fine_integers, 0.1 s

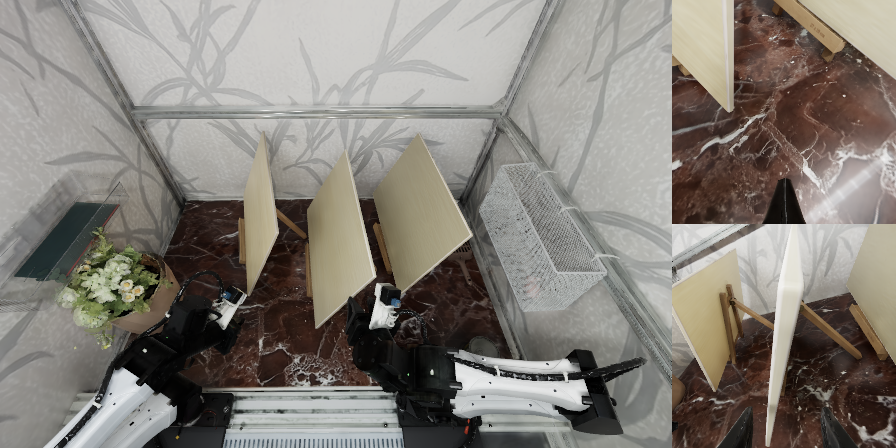R 180 -111 241, 92 28 -27, 17 -91 -37, 46. L 184 197 122, 57 -38 -73, -55 -83 0, 0. Camera -119 -57 880, 64 0 -77, 0 -100 0
17996,-11102,24127,-22173,1131,-15939,4610,18402,19706,12158,26195,-7881,10460,0

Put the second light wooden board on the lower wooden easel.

15995,-11458,25845,-21524,445,-15426,4556,18402,19708,12146,26198,-7878,10458,0
